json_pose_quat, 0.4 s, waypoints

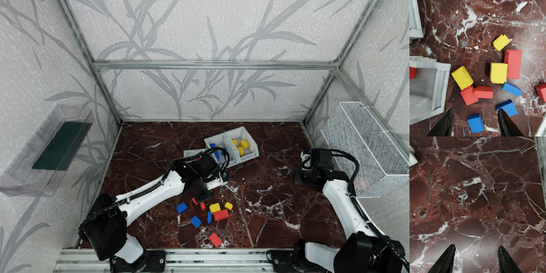R 294 -355 136, 47 -8 -88, -17 -99 0, 51. L 227 51 134, 17 -26 -95, -94 -33 -8, 51. Camera -106 58 904, 63 0 -78, 0 -100 0
{"right": {"position": [0.294, -0.355, 0.136], "rotation": [0.021, 0.965, -0.082, 0.247], "gripper": 0.051}, "left": {"position": [0.227, 0.051, 0.134], "rotation": [0.056, 0.802, -0.577, 0.148], "gripper": 0.051}}

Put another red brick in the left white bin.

{"right": {"position": [0.294, -0.355, 0.137], "gripper": 0.050}, "left": {"position": [0.134, 0.022, 0.110], "rotation": [0.066, 0.535, -0.831, 0.136]}}
